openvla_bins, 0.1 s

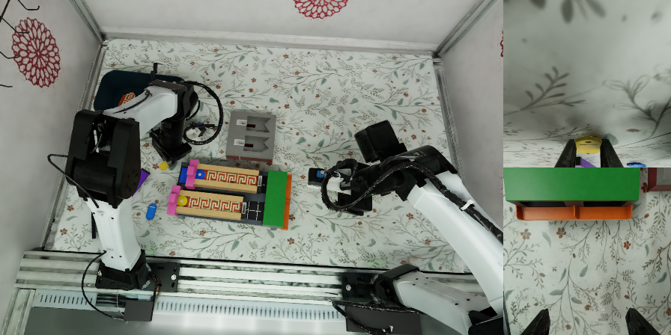R 198 61 691, -34 27 90, 12 -94 33, 67. L -239 -22 837, -29 56 78, 70 68 -23, 21. Camera 800, 2 -33 -94

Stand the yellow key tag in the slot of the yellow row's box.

128 128 128 128 128 128 182 128 126 124 128 128 128 17
